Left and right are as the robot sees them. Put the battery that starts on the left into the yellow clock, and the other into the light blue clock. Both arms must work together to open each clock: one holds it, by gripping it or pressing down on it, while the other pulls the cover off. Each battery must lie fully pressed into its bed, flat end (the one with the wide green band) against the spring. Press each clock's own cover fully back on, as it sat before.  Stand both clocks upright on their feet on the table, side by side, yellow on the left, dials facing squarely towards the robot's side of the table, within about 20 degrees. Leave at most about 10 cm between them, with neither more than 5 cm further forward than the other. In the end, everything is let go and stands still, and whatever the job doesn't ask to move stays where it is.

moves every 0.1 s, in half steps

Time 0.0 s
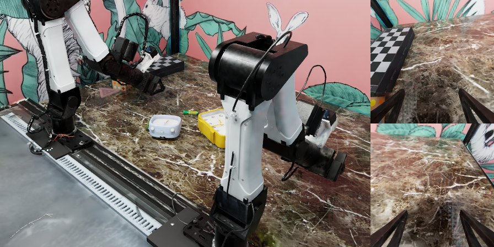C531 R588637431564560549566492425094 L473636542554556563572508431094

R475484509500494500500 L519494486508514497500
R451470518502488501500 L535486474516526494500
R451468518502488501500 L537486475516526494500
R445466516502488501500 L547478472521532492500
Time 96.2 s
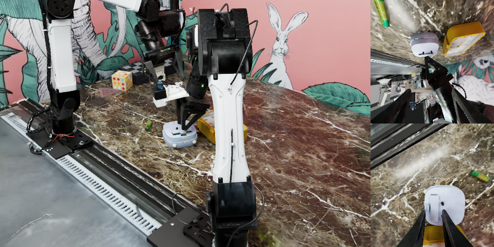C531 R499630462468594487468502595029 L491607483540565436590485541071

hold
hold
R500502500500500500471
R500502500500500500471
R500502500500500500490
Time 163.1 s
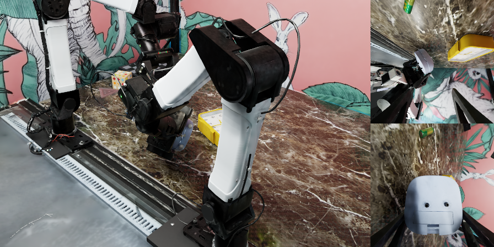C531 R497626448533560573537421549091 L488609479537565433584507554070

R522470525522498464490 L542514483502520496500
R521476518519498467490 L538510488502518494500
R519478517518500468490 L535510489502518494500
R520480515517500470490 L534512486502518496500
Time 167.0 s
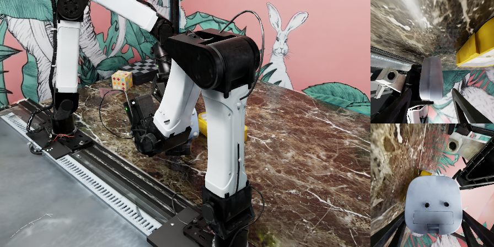C531 R503623455548525584487407535091 L498620468527565429592505540070

L506498481498498495500
L506500481498498495500
L505500483498498495500
L503498488498496495500
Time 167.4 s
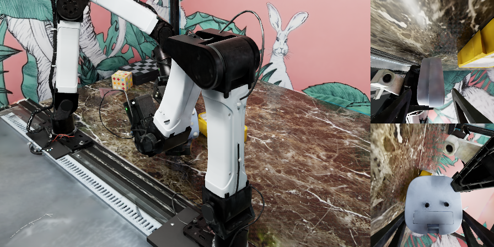C531 R503623455548525584487407535091 L498621465528565429592504539070

L501494492498496495500
L501492494498498495500
L500490496
L498490495
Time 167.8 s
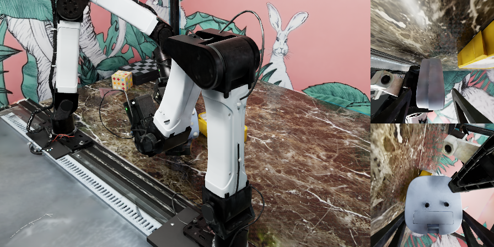C531 R503623455548525584487407535091 L499622465528564429592504540070

L498490495
L498490495497498497493
L500492496497498497493
L502494496496500498486
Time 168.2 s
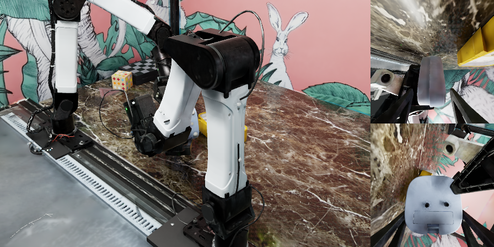C531 R503623455548525584487407535091 L498621465530564429591503541062

L502498496498500499486
L501500498500500500486
L501500498500500500486
L500500500500500500486
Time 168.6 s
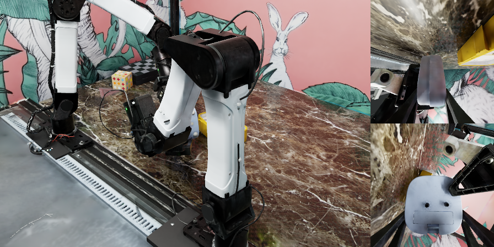C531 R503623455548525584487407535091 L499620465530563429591502541041

L500500500500500500486
L496500498499500502486
L496502498499500502493
L496502498499500502493
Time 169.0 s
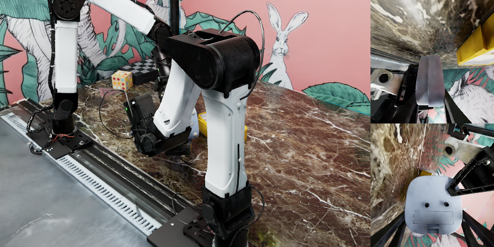C531 R503623455548525584487407535091 L499620465530563429591502541038

L496502498499500502493
L496500498
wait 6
R500500500500500500514
hold
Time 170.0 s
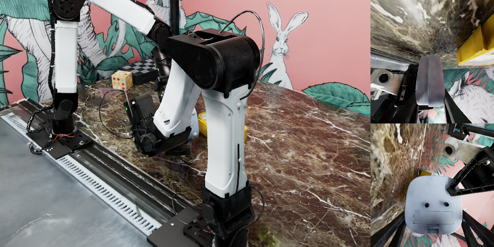C531 R502623455548525584487407535092 L499620465530563429591502541039

hold
hold
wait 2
R509492480
R517484461
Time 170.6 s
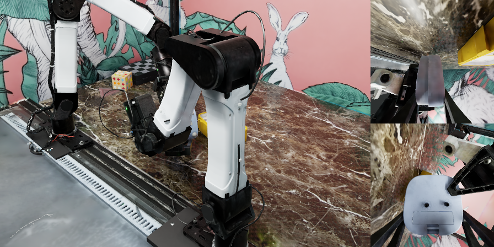C531 R503622454547525584488407535093 L498620464530563428591503541039

R516478437 L513492499507508488490
R510480421 L523488501516516478490
R506490440496504494500 L535484504525522467490
R513506460494506493500 L548474510529526458490
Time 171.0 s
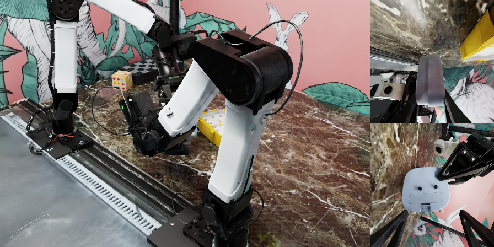C531 R502616446545524586491405531094 L499618462528563428594496534038

R520522478490506487500 L555470508529528452490
R515520485491504490500 L555470508529530452490
R512516488493502491500 L556474507529530452490
R509516489493502491500 L560476508530530450490
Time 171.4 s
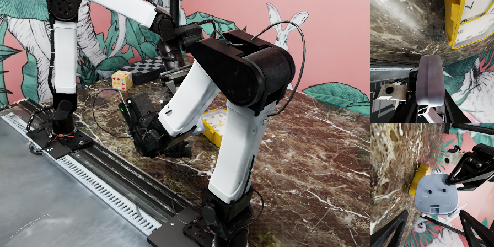C531 R504617445547525585490406533094 L504613461531565431595475518038

R508514491494502493500 L562484507530530450490
R506512492496500494500 L564492508529530452490
R502510494 L570498508528530449490
R501508498 L575498508529530447490
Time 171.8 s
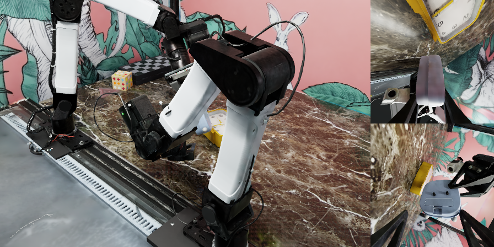C531 R505619444548526584488407535094 L508612460531567433591458501038

L579498508530530445490
L582498507531530444490
R497496501 L584496508530530441490
R497496501 L586496508530530441490
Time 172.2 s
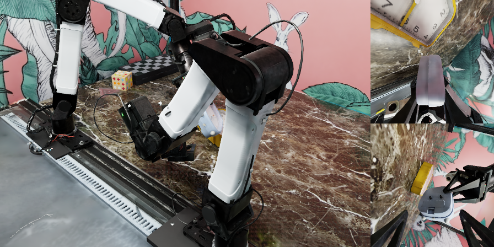C531 R505619444548526584487407535094 L514613458534567434581443483038

L587494509530530441490
L588494507531530439490
L588492507531532439490
L586492507531532439490
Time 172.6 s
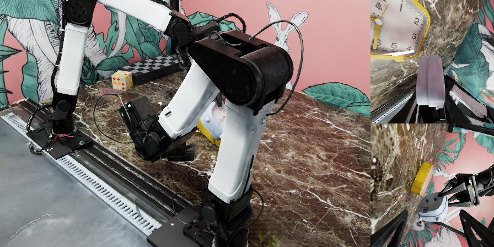C531 R504619444548525584487407535094 L521614457537567435565432466038

L586490507530530441490
L581490509526526444490
L575490508525522447490
L565488511519514456490
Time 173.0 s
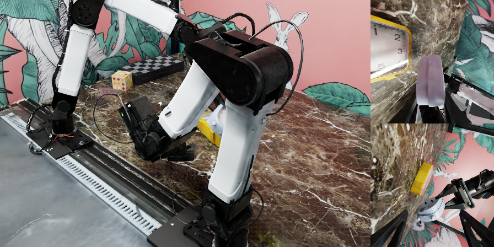C531 R504619444548525584487407535094 L526615456539566436548426453038

L562486512517512460490
L563486510517512461490
L565486511517512461490
L566488509517514460490
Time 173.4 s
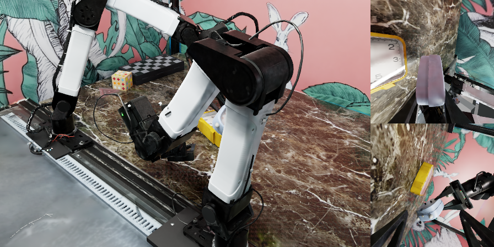C531 R504619444548525584487407535094 L529615456541565436539424447038

L561486509517512461490
L557486509515508465490
L552484511513506471490
L549484512509502473490
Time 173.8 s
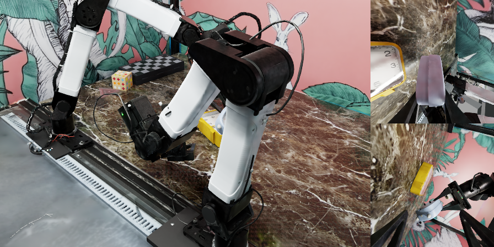C531 R504619444548525584487407535094 L530616455542565436532424444038

L549484512508502475490
L546486513508500477490
L541488511507500479490
L531488509505500483490
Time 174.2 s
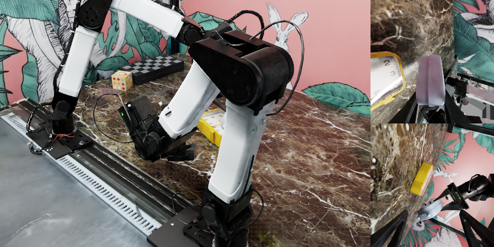C531 R504619444548525584487407535094 L534615456545564438527424441038

L521490507503500488490
L514492504501500492490
L506496501
hold
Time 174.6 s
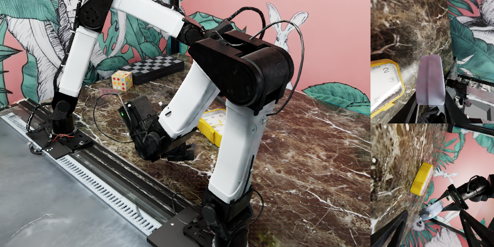C531 R504619444548525584487407535094 L536614456548562438523423440038

hold
hold
L496502500
hold
L496502498
L496502498
L496502498
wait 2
L512502497506508492490
L525504493513516480490
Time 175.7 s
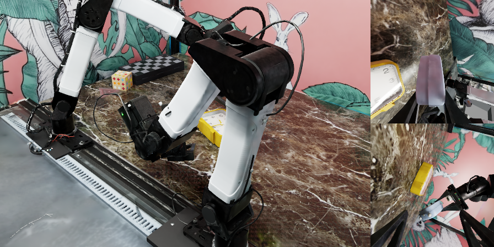C531 R504619444548525584487407535094 L537614457548562438521423439038

L538504492520524469490
L547500492523528462490
L552494490523530456490
L552490490524532454490
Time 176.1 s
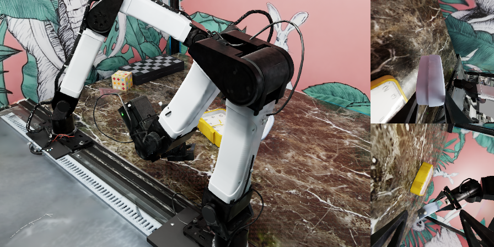C531 R504619444548525584487407535094 L542617456549561438503428431038

L550492489525532452490
L550496489525532452490
L547502487525534452490
L545504487523534451490
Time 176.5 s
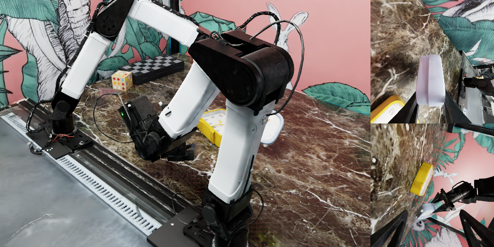C531 R504619444548525584487407535094 L548619455551559438479438424038

L542508488523534451490
L539510484523534451490
L539510484521536450490
L540508482522536449490
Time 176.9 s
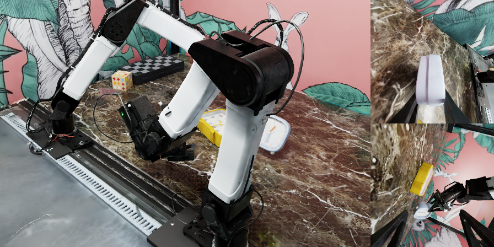C531 R504619444548525584487407535094 L553624454552557437458452423038

L539508484522538449490
L539508484522538449490
L530506485515528461490
L519508486507520473490
